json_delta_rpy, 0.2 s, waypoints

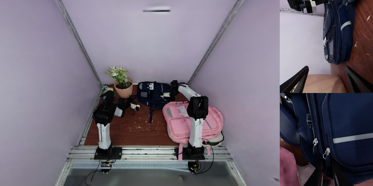R 464 -235 55, 8 18 -98, 97 -24 3, 19. L 457 110 86, 68 -71 -17, -15 9 -98, 85. Camera -51 61 790, 64 1 -77, 0 -100 -1

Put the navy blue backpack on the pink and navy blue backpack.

{"right": {"position": {"x": 0.9, "y": 0.8, "z": -6.0}, "rotation": {"roll": 0.7, "pitch": -0.4, "yaw": 0.8}, "grip": 0.20}}
